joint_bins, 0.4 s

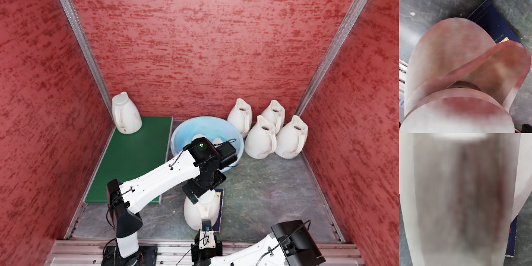R joints 104 111 76 -71 54 109, 59 23 112, 83 4 -56, 6 -100 1, 23. L joints -59 102 111 -94 -1 -96, 167 24 230, 4 -4 -100, 60 -80 6, 89. Camera -125 66 867, 67 -3 -74, -2 -100 3

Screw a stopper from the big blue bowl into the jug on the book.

128 128 128 128 128 128 0 127 128 127 128 127 128 255
